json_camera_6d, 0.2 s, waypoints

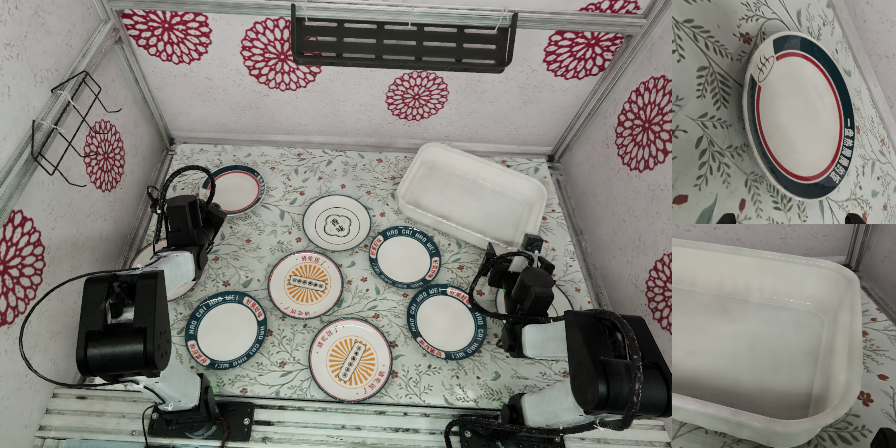R 401 65 932, 22 -63 74, 97 19 -12, 94. L -299 -20 978, -5 -38 92, 52 -80 -30, 49. Camera 900, 2 -56 -83
{"right": {"position": [0.401, 0.065, 0.932], "rotation": [0.062, -0.751, -0.657, 0.974, 0.189, -0.125], "gripper": 0.094}, "left": {"position": [-0.299, -0.020, 0.978], "rotation": [-0.850, -0.470, -0.238, 0.525, -0.797, -0.300], "gripper": 0.049}}

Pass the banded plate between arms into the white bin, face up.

{"right": {"position": [0.401, 0.065, 0.932], "rotation": [0.062, -0.751, -0.657, 0.974, 0.189, -0.125], "gripper": 0.094}, "left": {"position": [-0.297, -0.023, 0.987], "rotation": [-0.949, -0.305, -0.073, 0.312, -0.891, -0.329], "gripper": 0.042}}
